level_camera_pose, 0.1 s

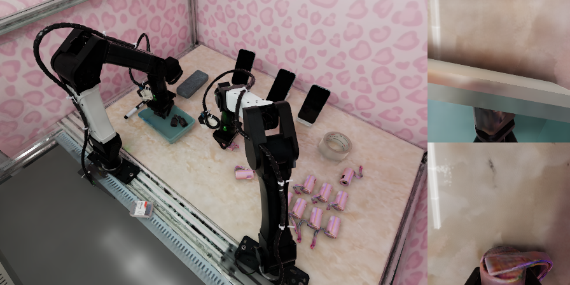R 46 714 508, -6 100 2, 52 1 85, 30. L -197 712 645, 0 100 0, 52 0 85, 13. Camera 733, 0 81 58, 100 0 0
R512679377494600502552501585030 L451678411500600500552500585013

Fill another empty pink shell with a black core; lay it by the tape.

R512671377494600502553502585000 L451672411500600499552500585000
